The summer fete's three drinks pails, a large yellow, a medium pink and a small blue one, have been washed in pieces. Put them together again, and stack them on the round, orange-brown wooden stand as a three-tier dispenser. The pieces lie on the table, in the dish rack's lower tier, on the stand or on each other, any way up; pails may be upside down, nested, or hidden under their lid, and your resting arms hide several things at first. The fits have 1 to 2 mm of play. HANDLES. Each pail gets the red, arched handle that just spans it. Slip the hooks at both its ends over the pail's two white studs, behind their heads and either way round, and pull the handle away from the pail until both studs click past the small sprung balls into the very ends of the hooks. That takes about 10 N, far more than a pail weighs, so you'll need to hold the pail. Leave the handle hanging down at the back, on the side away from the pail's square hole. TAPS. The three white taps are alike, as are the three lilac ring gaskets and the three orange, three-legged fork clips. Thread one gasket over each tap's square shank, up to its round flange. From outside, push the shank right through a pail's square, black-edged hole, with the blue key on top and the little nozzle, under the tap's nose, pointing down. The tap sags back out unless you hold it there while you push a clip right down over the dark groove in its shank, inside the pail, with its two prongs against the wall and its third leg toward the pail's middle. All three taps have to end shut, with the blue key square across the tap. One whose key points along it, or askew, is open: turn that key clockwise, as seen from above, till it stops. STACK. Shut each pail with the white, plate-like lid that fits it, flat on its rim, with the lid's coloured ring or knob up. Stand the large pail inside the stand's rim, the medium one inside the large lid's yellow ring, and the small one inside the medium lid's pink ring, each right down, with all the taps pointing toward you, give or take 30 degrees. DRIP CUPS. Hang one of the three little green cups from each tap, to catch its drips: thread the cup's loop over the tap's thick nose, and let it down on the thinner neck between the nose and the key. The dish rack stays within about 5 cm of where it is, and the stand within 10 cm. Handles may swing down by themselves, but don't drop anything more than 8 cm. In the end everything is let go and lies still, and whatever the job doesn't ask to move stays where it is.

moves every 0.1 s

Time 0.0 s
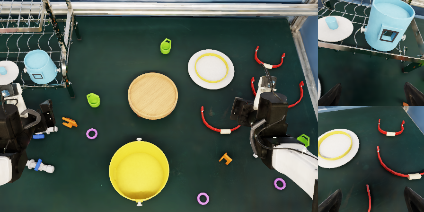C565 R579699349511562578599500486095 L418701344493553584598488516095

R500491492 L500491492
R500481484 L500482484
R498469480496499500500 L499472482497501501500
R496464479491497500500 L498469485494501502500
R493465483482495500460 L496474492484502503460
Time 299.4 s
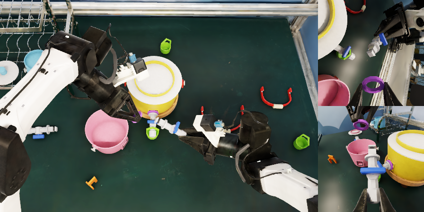C565 R521688319409529530533504594018 L493672324570565470536432436031

R473483514510501508490 L486490506497497485490
R478477514511503509490 L492492504497498487490
R479475512512503510490 L497495500497499488490
R477480509510501509490 L498496500497499489490
R480482508509501508490 L496498501497498490490
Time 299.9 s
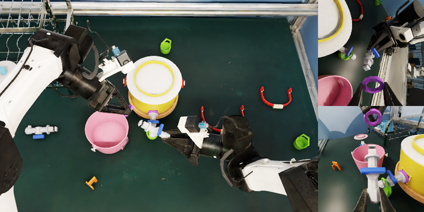C565 R512690318406522526528507596018 L488669326577557472531428438031

R488479510510503507490 L501500501498498491490
R493478512510504506490 L506503498498499493490
R496479512510505505490 L510504497499500494490
R497481511509504504490 L511505498498499494490
R497483510508504503490 L510504498498499495490
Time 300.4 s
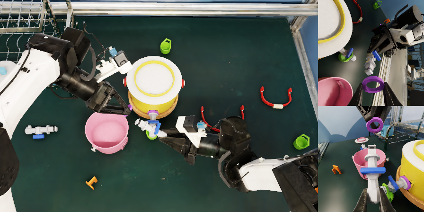C565 R510688318405519526528505596018 L489670326580555474529428437031

R497485509507504503490 L511504498497499495490
R497486508507503503490 L511504498497499496490
R498488507506502502490 L510504497497500496490
R499491506504502502490 L508503497497500496490
R499495504 L506502498497500496490
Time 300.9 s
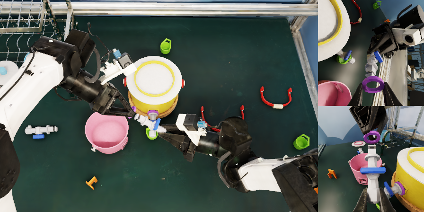C565 R510685320406515531531501595018 L491671326580554474529428437031

R499497501 L504502498497499496490
L504502498497499496490
L504502498496500496490
L504501499497500497490
L503501499498500498490
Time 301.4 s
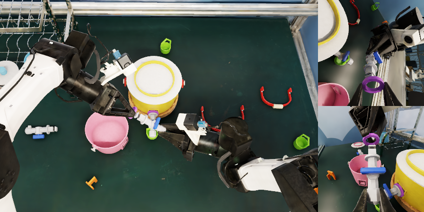C565 R509684320406514531531500595018 L491671325581552474527426439031

L502503500
L501504500
L500504500
L499504500
L499504500
L499504500
L499504500
L499503500
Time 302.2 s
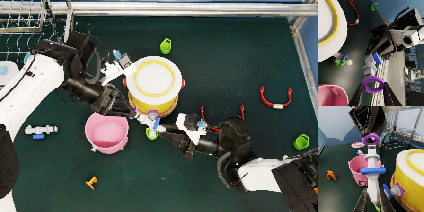C565 R509684320406514531531500595018 L492671325582551473526425439031

L500503501
L500502501
L500502501
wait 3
L498498501
L497497502501502501490
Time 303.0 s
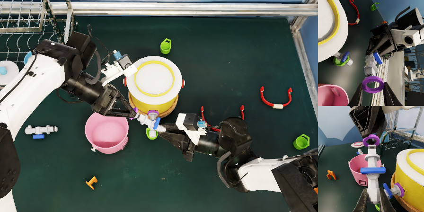C565 R509684320406514531531501595018 L492671325582551473527425440031

L497497502
L498497501
L500499499
L502500498
L502500499
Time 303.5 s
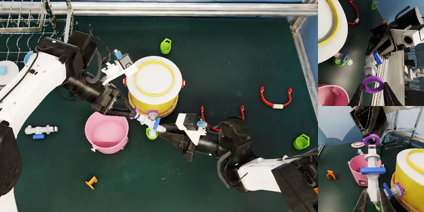C565 R509684320406514531531501595018 L492671325581551472526425439031

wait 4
L498500500
L495500500500499502490
L495500501
L496500501
L500501499
L502502498
L501502499
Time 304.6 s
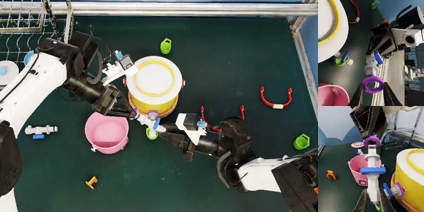C565 R509684320406514531531501595018 L492672325581551472527425440031

hold
hold
L499498499
L499498499
L499498499
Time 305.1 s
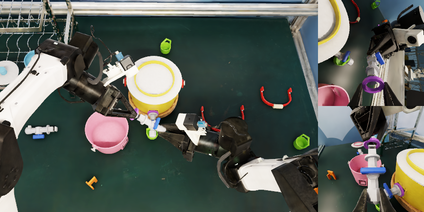C565 R509684320406514531531501595018 L492673325581552472527425440031

L499497499
L500497499
L500497499
L500497499
L500497499
L500497500
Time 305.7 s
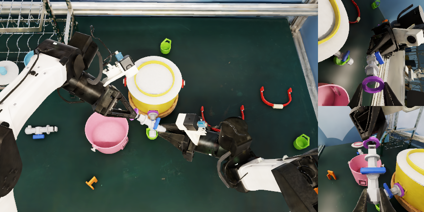C565 R509684320406514531531501595018 L492672325581552472528425440031

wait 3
L498499501
L496497502
L496497502
L498497502
L498497502
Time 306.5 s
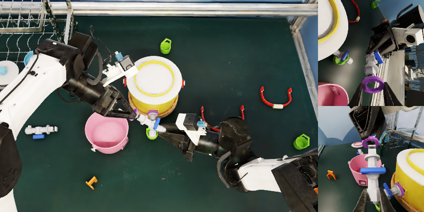C565 R509684320406514531531501595018 L492672325581552472528425440031

L498497503
L501499502
L503500501
L503501501
L502501502
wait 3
L499499502
L497498503
L497498503
L498498502
L498500501
L498500501
L500502501
L502503500
L502503500
L502503500
L501503500
L501503500
L501503500
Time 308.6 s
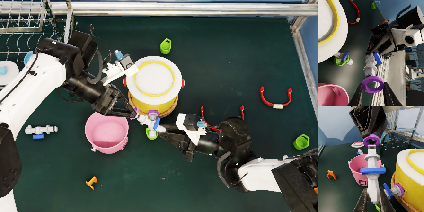C565 R509684320406514531531501595018 L492671325581552472527426439031

L500503500
L500503499
L500503499
L500502499
hold
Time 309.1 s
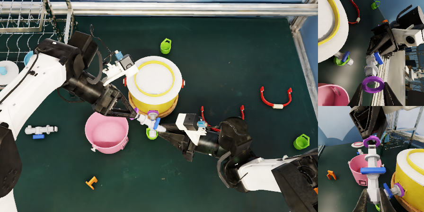C565 R509684320406514531531501595018 L492672325581552472527425439031

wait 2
L498500500
L496499501
L496499501
L498499500
L498499501
L498499501
L500500500501502499490
L502501500
L502501500
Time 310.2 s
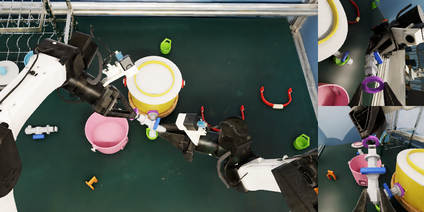C565 R509684320406514531531501595018 L492672325581552472527426439031

L502501501
L502501501
L501501501
L501501501
L501501501
L502501501
hold
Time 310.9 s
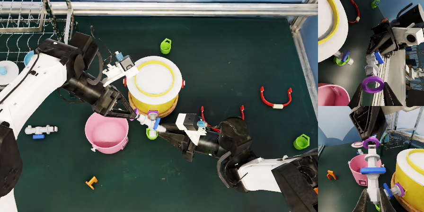C565 R509684320406514531531501595018 L492672325580552472527426439031

hold
L501497501
L500498500
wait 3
L501500499
L502501498499499500490
L503501498
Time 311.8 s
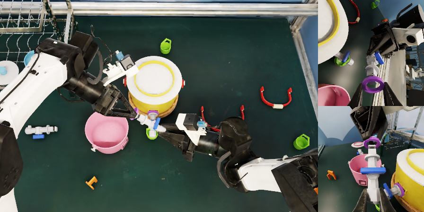C565 R509684320406514531531501595018 L492672325581552472526426438031

L505503497
L507504496
L508504496
L508503497
L508502497
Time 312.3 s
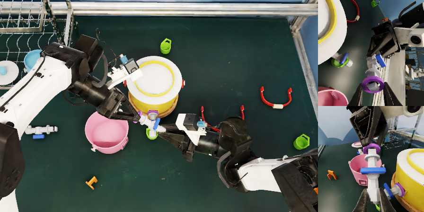C565 R509684320406514531531501595018 L495675324580552471527425440031

L506500498
L503498498
L501497499
L500497499
L500497499
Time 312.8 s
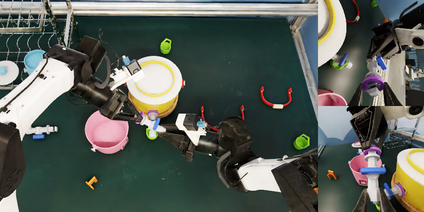C565 R509684320406514531531501595018 L496675324580552471527425440031

L500496498
L500496499
L500496499
L500497500
hold
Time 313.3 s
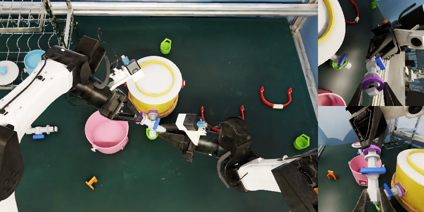C565 R509684320406514531531501595018 L496675324581551472527425440031

hold
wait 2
L503501498500501501490
L505501497500502500490
L505501498
L504500498
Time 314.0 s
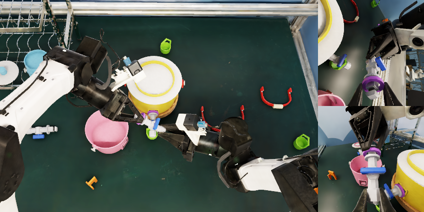C565 R509684320406514530531500595018 L497675323580552471527425439031

L503500499499501500514
L503500500499501500513
L502500500499501499510
hold
L501500503
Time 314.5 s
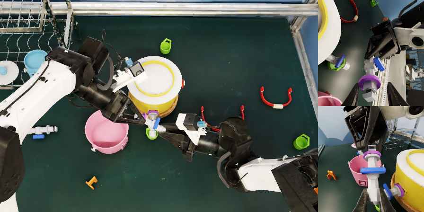C565 R509684320406514531531500595018 L497675323580552471526426439042

L501500502
L493496504
L485493506
L478491508499500501500
L473493508498499503500
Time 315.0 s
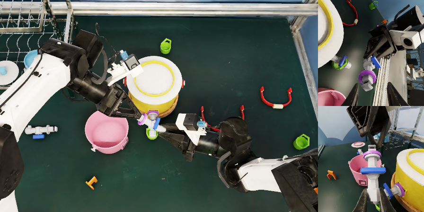C565 R509684320406514531531501595018 L494670325581552472525427437042

L473505504497499510484
L474516501497498517484
L474527500497497524491
L472532501498496528500
L469532504499494531500
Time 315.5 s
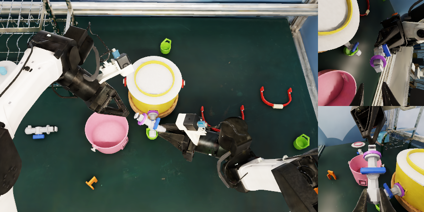C565 R509684320406514531531501595018 L487672326573563473537431438027

L468531506500492532500
L466528507501491532500
L464525508502490532500
L462521509504489532500
L462517509505488531500
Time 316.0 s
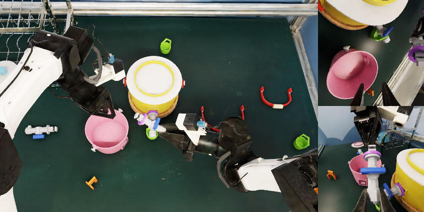C565 R509684320406514531531501595018 L476682329547586480565451443027

L462513510506488530500
L463508509507488528500
L469504508507490523500
L472502507507491520500
L476502506507492517500
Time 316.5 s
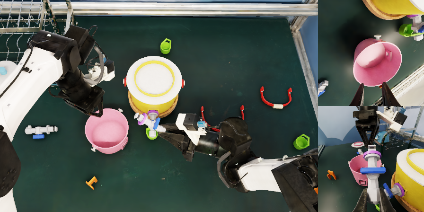C565 R509684320406514531531501595018 L466686332525596487581472448027

L478502506506493516500
L480502505506494514500
L483505503505495511500
L486507502504496509500
L488508501504496508500
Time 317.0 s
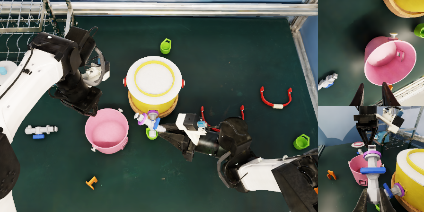C565 R509684320406514531531501595018 L462688332515598491585482451027

L490507502504497507500
L492504502504497506500
L493501502504498505500
L493500501503498504500
L493500500502498504500
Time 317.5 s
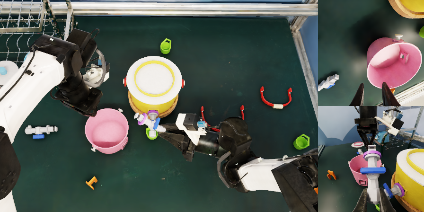C565 R509684320406514531531501595018 L462689333513599492586485452027

L492500500502498504500
L493500500502498504500
L494499500502498503500
L496499500502499502500
L498499500
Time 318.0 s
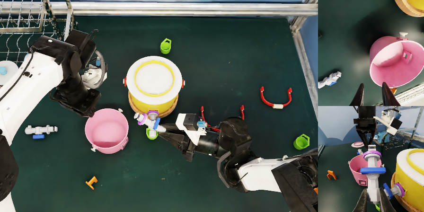C565 R509684320406514531531501595018 L460689333511599494587488453027

hold
hold
hold
L500505499
L500510499500500501500
L501514499
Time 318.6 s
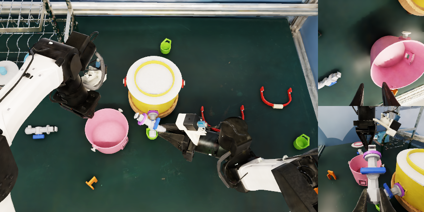C565 R509684320406514531531501595018 L460690332510599494587488453027

L502514500
L502514501
L502514502
L502510503
L502509503
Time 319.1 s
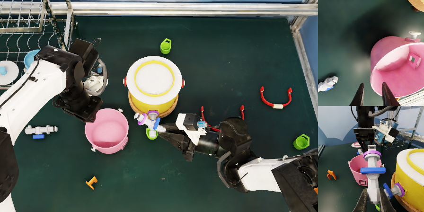C565 R509684320406514531531501595018 L460695332509599494588489453027

L502509502
L502511501
L502511501
L502512501
L502513501
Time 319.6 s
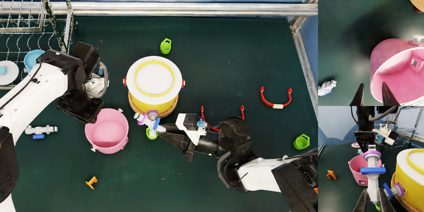C565 R509684320406514531531501595018 L461698332509599495587489453027

L501511500
L501508500
L501506501
L500506500
L500506500
L500506500
L500506499
L500506499
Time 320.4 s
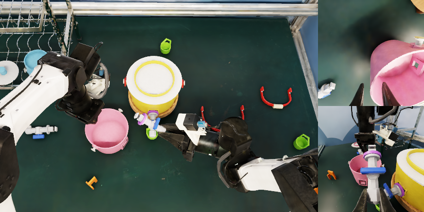C565 R509684320406514531531501595018 L461699332510599496587489453027

L500505499
L500504499
L500502499
hold
hold
hold
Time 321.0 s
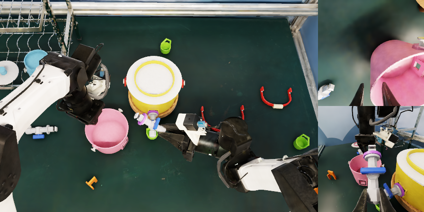C565 R509684320406514531531501595018 L461700332509599494588489453027

L500500500500501500472
L500500500500501500472
L500500500500501500491
hold
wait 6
R502505491497502496490
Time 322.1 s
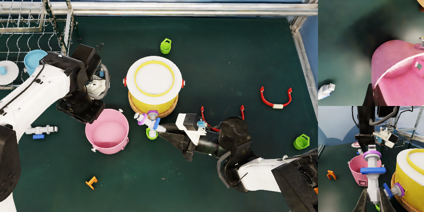C565 R509684320406515531531501595018 L461700332509599495588490453003

R503510482494504493490
R506522473490507488490
R508534470487509484490
R509537479488509485490
R509544485488510483490
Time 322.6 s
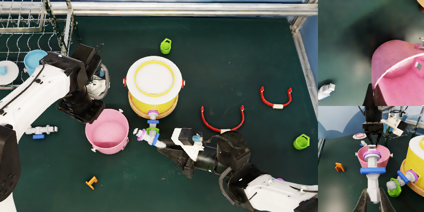C565 R510689310410527533536505593018 L461700332509599495587490453003

R508547488489510481490
R503549491491509480490
R501546495493508482490
R501540500495508484490
R499533504497507486490
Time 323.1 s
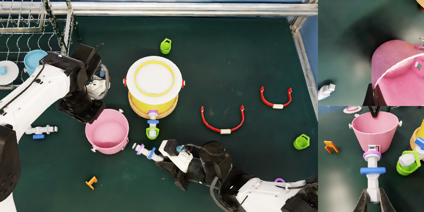C565 R509705306420549535543506590018 L461700332509599495587490452003

R497521506500506489490
R495515508501505491490
R496513506500504492490
R498513505500504493490
R497510505499503494490
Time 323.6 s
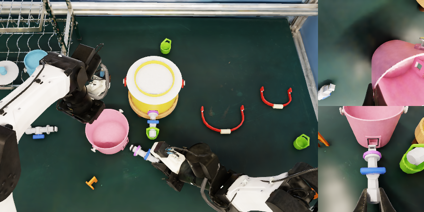C565 R507710306426556537546501589018 L461700332509599495587490452003

R496507506498502494490
R494503507498502494490
R494503506498502494490
R498506502498501495490
R502507500498501496490
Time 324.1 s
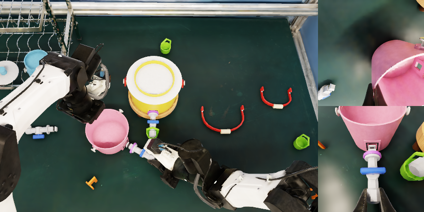C565 R504710308429559538547500588018 L461700332509599495587490452003

R503507500498501496490
R502506500498501497490
R502505501499501497490
R501503501
R500502501
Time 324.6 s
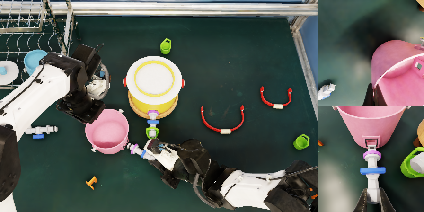C565 R505711308431561537547500588018 L461700332509599495587490452003

R500502501
hold
hold
hold
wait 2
R497497498500501501490
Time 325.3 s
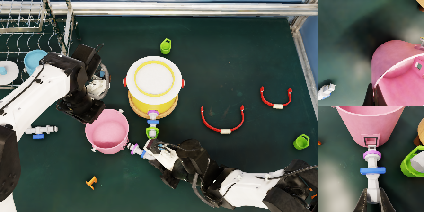C565 R505712308431562537548500588018 L461700332509599495587490452003

R496494497500502502490
R496494498
R499494500500503502490
R498494503500502502490
R496494504
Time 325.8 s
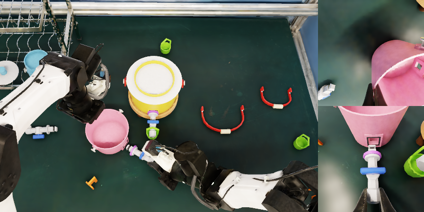C565 R504712307432563538548500587018 L461700332509599495587490452003

R495494504
R497495503
R499498501
hold
hold
R498500502499501500490
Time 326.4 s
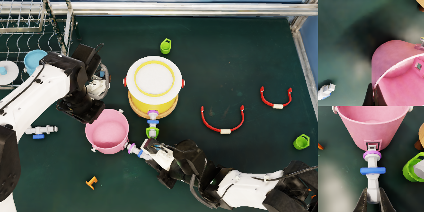C565 R503711308431562538549500587018 L461700332509599495587490452003

R497500503499502499490
R494500505
R493501505
R495502504
R495501504
